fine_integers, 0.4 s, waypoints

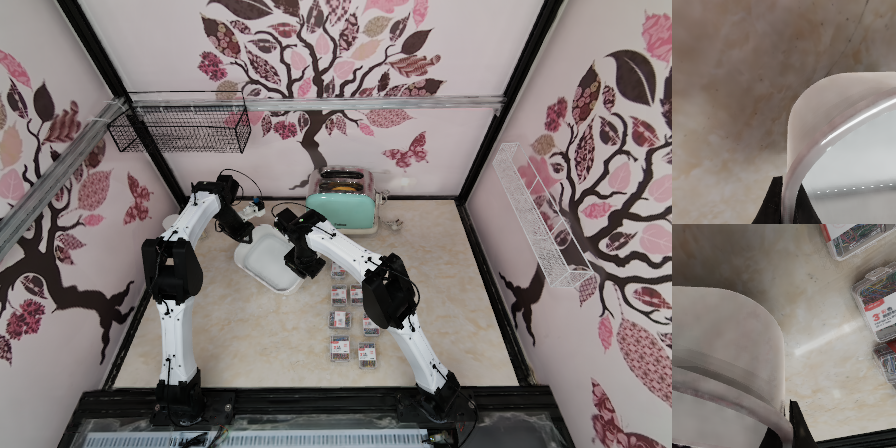R 324 40 118, 1 14 -99, -56 -82 -12, 5. L 463 232 111, 7 -21 -97, -61 -78 13, 4. Camera -129 -60 899, 64 0 -77, -1 -100 -1
32384,4004,11761,-28680,8833,549,508,46304,23208,11077,27963,-9475,2000,445

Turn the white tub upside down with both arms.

38817,3952,15308,-29741,5359,-6182,0,49038,24859,15554,26970,-6900,8244,0
